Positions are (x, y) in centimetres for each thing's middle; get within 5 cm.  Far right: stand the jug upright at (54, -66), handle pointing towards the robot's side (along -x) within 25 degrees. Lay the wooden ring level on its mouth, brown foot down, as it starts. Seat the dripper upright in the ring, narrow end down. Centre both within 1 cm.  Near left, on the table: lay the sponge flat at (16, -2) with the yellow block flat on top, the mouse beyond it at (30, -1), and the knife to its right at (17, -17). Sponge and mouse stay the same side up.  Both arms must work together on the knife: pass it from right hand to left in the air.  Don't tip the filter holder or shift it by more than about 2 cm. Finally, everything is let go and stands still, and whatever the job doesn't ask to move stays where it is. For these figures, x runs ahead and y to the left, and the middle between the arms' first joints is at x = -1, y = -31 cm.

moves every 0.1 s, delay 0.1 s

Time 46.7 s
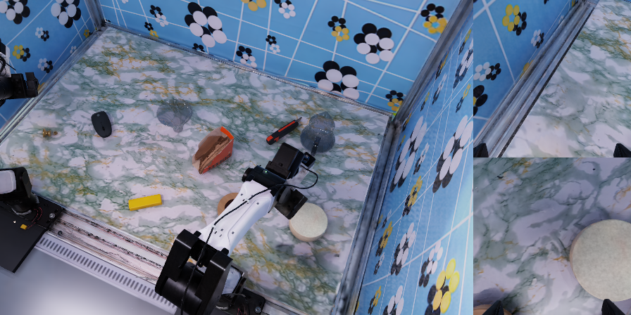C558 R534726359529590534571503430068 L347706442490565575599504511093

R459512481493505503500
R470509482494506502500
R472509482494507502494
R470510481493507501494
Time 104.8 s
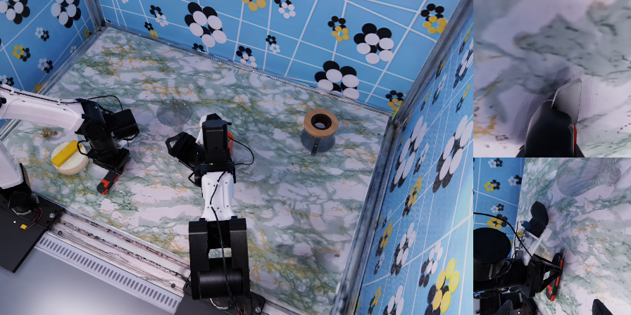C558 R461714390434548558557582497055 L413750394497600500591503458030

hold
L501500500500500499524
L501500500500500499524
L500500500500500499517
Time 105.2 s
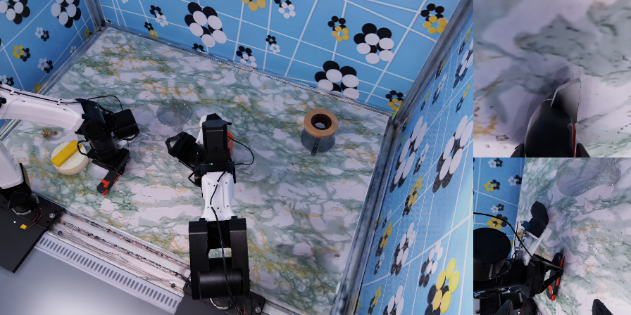C558 R461714390434548558557582497055 L413750394497600500591503458045

hold
hold
hold
R502498506497499498500 L502489500
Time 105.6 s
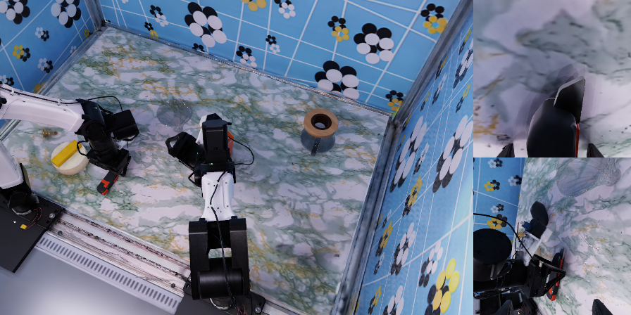C558 R461714390434548558557582496055 L412751394496600500591503458054

R504495512495498497500 L502480501
R506492522492497494500 L503470501
R507492528489496493500 L505462502
R508498527486494492500 L505455502500499498512
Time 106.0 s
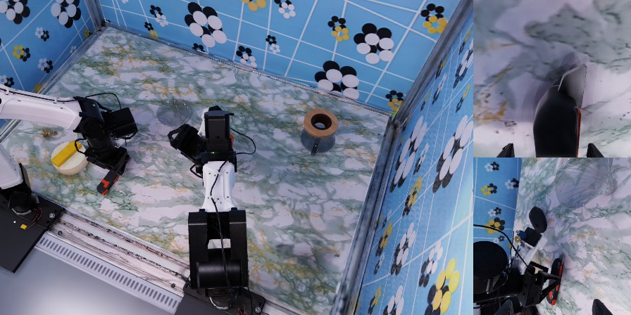C558 R463710397436552556560580494055 L412745394497600500591503458054

R509504523484494491500 L502451500500499499512
R506509511485495493500 L500462499499500500507
R505511510484494492496 L497467498499500501527
R506511512483494492500 L496470497499500501527
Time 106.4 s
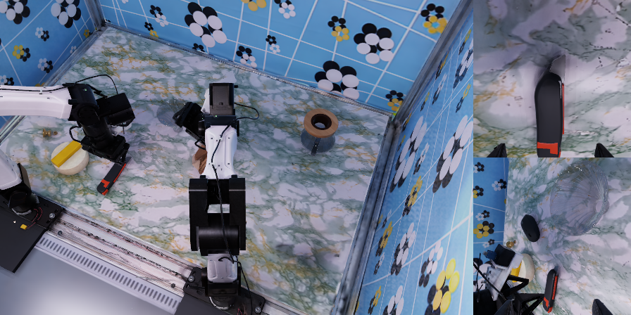C558 R466709406439562548566574488054 L414734395498600500591502458078

R509512521483494490495 L499476499499499500514
R510515519482495490500 L500482499
R510520515481494490500 L501489500
R510522512481494490500 L502491500
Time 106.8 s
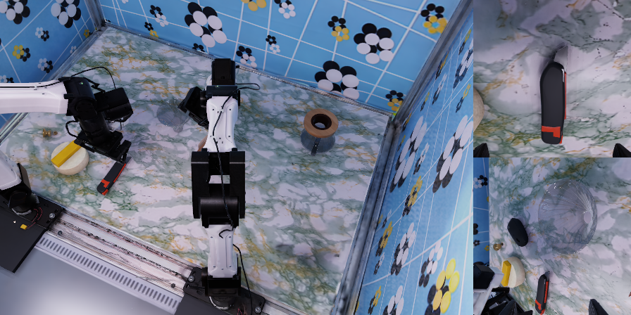C558 R469709416442571540572568483049 L413730394496600500591504458092

R510524510481495490500 L504491501
R509525508481495490500 L505492501
R508526506482495491494 L505492501501500497500
R507527503482495492494 L503495501
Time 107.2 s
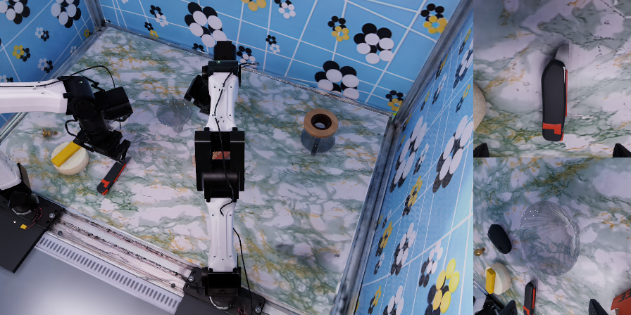C558 R472713425448580530578559479048 L413729394496600500591503458092

R505523494485496494500 L502497500
R502523492486496495500
R500522491487497496500
R498520496489497496500
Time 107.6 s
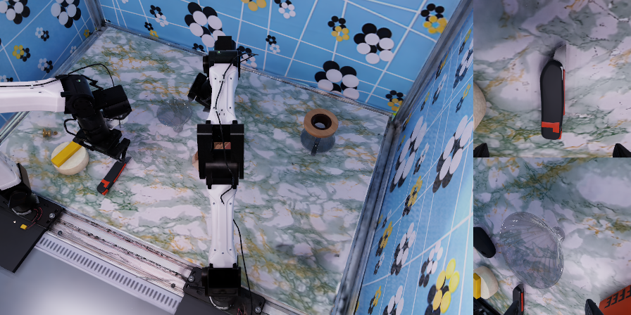C558 R474717429453585523582552476044 L413728394497600500591503458092

R497520493489497497500
R496519490490497498500
R495517490492498499500
R493517490493498500500
